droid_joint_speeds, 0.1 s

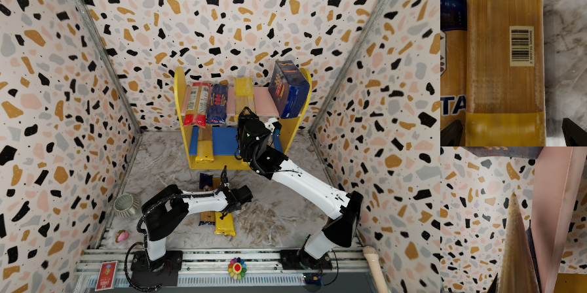R joints 48 94 94 4 51 87, 407 -49 449, 100 -6 4, 4 0 -100, 22. L joints -61 106 65 -40 -25 -63, 236 28 33, 45 7 -89, 9 -100 -4, 95. Camera -126 59 880, 65 -2 -76, -1 -100 1

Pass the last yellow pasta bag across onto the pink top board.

[0.00, 0.03, 0.03, -0.12, 0.02, 0.08, 1.00, -0.01, 0.06, 0.03, 0.02, -0.01, 0.00, 0.00]
